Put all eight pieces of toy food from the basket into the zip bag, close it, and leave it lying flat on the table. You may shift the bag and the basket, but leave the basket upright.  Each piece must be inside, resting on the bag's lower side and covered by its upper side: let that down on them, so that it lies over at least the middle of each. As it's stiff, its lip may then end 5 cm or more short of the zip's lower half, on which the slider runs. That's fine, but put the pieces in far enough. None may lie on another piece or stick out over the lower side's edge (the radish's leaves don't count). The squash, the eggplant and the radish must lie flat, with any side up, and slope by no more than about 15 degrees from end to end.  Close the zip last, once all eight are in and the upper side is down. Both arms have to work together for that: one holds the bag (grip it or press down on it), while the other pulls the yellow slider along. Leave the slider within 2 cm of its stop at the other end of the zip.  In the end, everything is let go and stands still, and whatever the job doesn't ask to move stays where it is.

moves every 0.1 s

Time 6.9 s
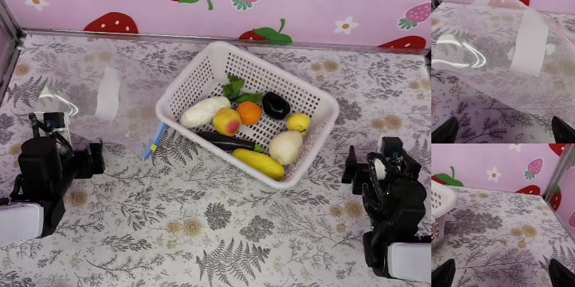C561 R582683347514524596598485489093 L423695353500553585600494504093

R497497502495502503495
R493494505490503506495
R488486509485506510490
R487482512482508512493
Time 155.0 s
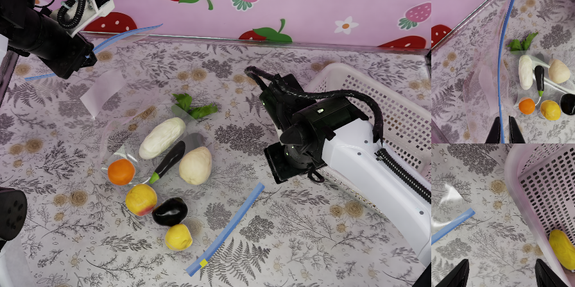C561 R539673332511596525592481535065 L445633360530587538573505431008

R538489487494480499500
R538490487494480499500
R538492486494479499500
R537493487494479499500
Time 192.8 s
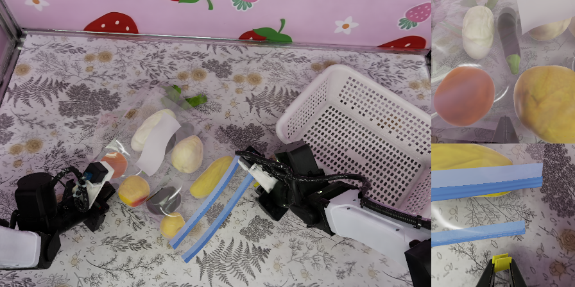C561 R523702331463582543566491575014 L446704330556551566574506433000

R503496507 L502514487492501499500
R502496506 L502514487492501499500
R502496505 L502514487492501499500
R502496505 L502514487492501499500
R502496505 L502514487492501499500
R501496505 L502514487492501499500
R501496505 L502514488492501499500
R501496505 L502514488492501499500
R501496505 L502514487492501499500
R501496505 L502514487492501499500
R501496504 L502514488492501499500
R501496504 L502514487492501499500
R501496504 L502514487492501499500
R501497504 L502514487492501499500
R501497504 L502514487492501499500
R501497503 L502514487492500499500
R501497503 L502514487492501499500
R501497503 L502514487492501499500
R501497503 L502514487492501499500
R500497503 L502514487492501499500
R500497503 L502514487492501499500
R500498502 L502514487492501499500
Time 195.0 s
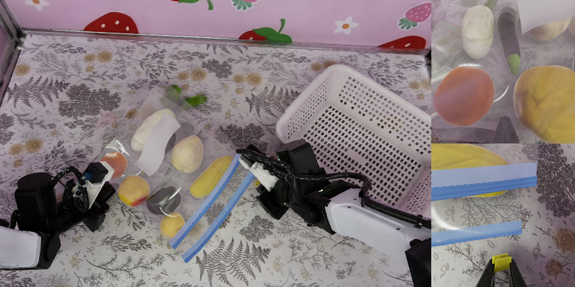C561 R523702332463582544566490574014 L446704330556550566574506433000

R500498502 L502514487492501499500
R500498502 L502514487492500499500
L502514487492501499500
L502514487492501499500
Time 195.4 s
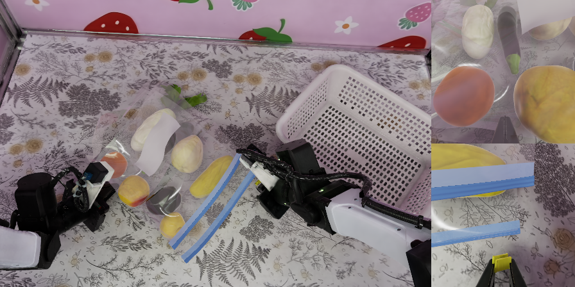C561 R524702332464582544567489574014 L446704330556550566574506433000

L502514487492501499500
R501499503 L502514488492501499500
R503499505 L502514487492501499500
R504499507 L502514487492501499500
R504500507 L502514487492501499500
R501501504 L502514487492501499500
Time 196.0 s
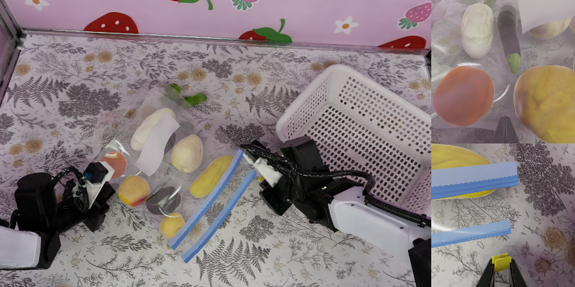C561 R526701334465582546569489572014 L446704330556550566574506433000

R499502501499497501490 L502514488492501499500
R498503499499497501490 L502514487491501499500
R498503499499497501490 L502514487492501499500
R498503499499497501490 L502514487492500499500
R498503499499497501490 L502514487491500499500
R498503499499497501490 L501514487491500499500
R498503499499497501490 L501514487491500499500
R498503499499497500490 L502514487491501499500
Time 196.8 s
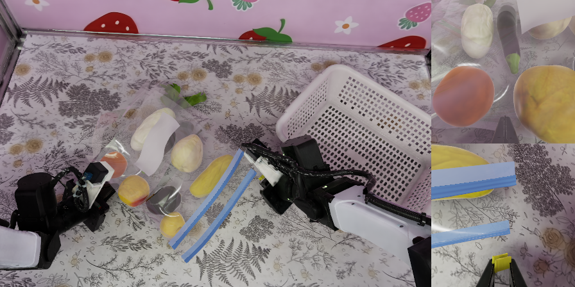C561 R526701335464581546569489572014 L446704330556550566574506433000

R498502498499497500490 L501514487491500499500
R498501498 L501514487492500499500
R498501497 L501514487492500499500
R498502497 L501514487491500499500
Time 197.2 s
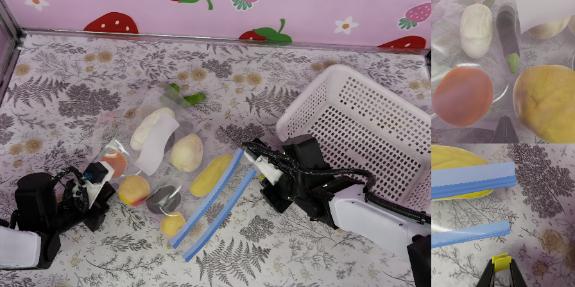C561 R526701335464581546568489572014 L446704330556550566574506433000

R498502496 L501514487491500499500
R498502496 L501514487491500499500
R499502497499498500514 L501510489492500499500
R499501498 L501507491491500499500
R500501498499499499515 L501503493492500499500
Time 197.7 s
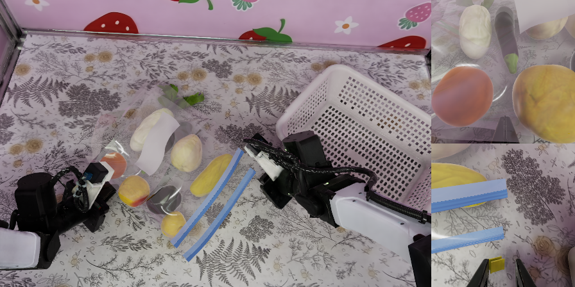C561 R525699338463578550569487571027 L446704330556552565574505433000

R502508490496498497500 L500499496493501499500
R507500480494498496500 L500496499494501499500
R511488472492498496500 L500492502496501499500
R512487470492497496500 L500492503
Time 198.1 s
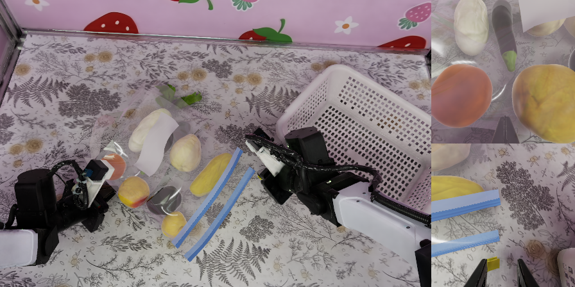C561 R525693340462576553570486570030 L446704329555556561574500433000

R512480465491497496523 L500492503
R513483460489497495523 L500491505
R515484454487497494512 L500491505503500500500
R513492457487497494500 L500491506503500500500
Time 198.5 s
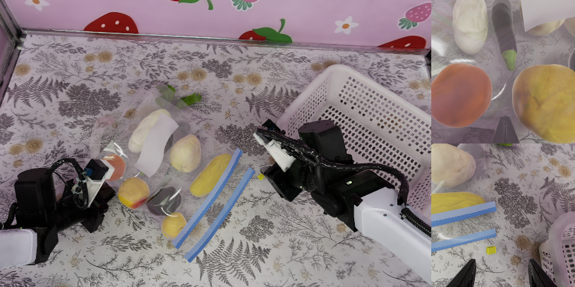C561 R527680337461573556570484569052 L446704328555558560574499433000

R514489455487497493518 L494481499503500500514
R514487452486497493518 L488471492504500500506
R513495456486497493510 L485464487504501499520
R510505462487497494500 L487461490507502499514
